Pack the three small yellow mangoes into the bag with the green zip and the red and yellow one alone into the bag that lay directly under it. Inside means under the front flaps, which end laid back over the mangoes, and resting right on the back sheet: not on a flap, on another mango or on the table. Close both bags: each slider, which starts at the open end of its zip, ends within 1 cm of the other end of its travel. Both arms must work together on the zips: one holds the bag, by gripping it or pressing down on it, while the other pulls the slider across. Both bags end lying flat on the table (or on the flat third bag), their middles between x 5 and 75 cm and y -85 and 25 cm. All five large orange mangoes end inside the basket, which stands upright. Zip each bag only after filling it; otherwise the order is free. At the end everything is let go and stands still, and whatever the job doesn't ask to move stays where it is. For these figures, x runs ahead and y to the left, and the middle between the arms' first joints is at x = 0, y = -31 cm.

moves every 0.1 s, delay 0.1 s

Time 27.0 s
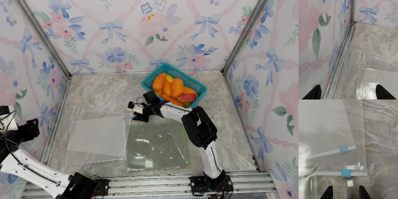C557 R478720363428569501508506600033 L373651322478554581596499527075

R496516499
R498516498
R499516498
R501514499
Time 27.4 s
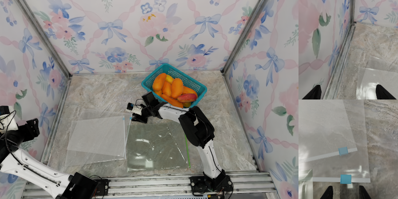C557 R476722364427568502507505600033 L373651322478554581596499527075

R500513499
R499513499
R497513499
R498510500
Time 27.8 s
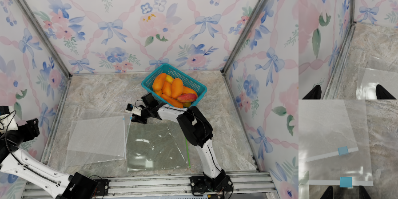C557 R475725363427568501507506600033 L373651322478554581596499527075

R500506501
R502504502
R502504502
R502504502
R502504502
R502504501
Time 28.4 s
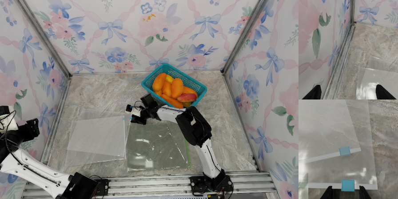C557 R474726363427568501507506600033 L373651322478554581596499527075

R502503501
R502503500
R502503499
R502503499
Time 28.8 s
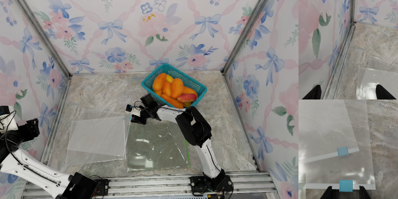C557 R474726364427568502508505600032 L373651322478554581596499527075

R502503499
R502503499
R502503499
R502503499
R502503499
R502503499
R501503499
R502503499
R502503499
R501503499
R501503499
R501503499
R501502499
R501502499
R501502499
R499502499499500499492
R496502499499500499492
R494502500499500499492
R491501500499500499495
